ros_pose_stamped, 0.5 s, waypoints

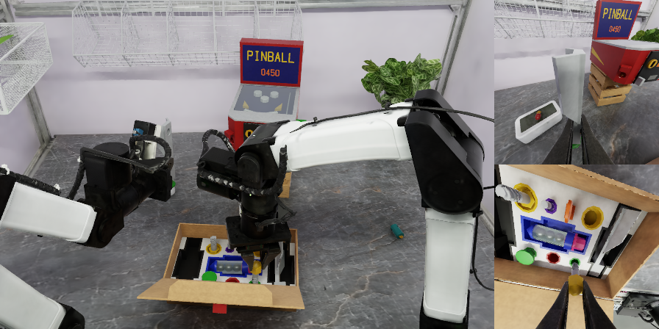R 155 -13 92, 0 3 -100, 13 -99 -2, 20. L 351 159 178, 91 -37 -18, -38 -92 -1, 8. Camera -357 22 678, 81 -3 -58, -4 -100 0
right_pose: {position: {x: 0.1547, y: -0.0131, z: 0.0920}, orientation: {x: -0.998, y: -0.066, z: -0.003, w: 0.013}}
right_gripper: {position: 0.0202}
left_pose: {position: {x: 0.3510, y: 0.1591, z: 0.1776}, orientation: {x: 0.753, y: -0.152, z: 0.629, w: 0.121}}
left_gripper: {position: 0.0079}

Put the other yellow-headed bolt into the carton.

right_pose: {position: {x: 0.1601, y: -0.0132, z: 0.0917}, orientation: {x: -0.998, y: -0.060, z: -0.005, w: 0.015}}
right_gripper: {position: 0.0090}
left_pose: {position: {x: 0.3511, y: 0.1591, z: 0.1775}, orientation: {x: 0.753, y: -0.152, z: 0.629, w: 0.121}}
left_gripper: {position: 0.0000}
